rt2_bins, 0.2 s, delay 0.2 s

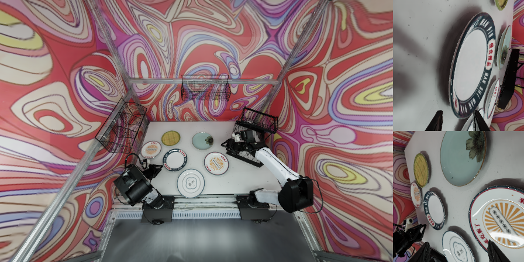R 310 -142 196, 40 61 -69, -17 -68 -71, 61. L 215 328 53, 59 -57 -56, 38 -42 82, 31. Camera -120 63 892, 64 -1 -77, 0 -100 0

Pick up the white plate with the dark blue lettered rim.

0 128 128 128 128 128 128 89 128 127 126 127 129 128 172
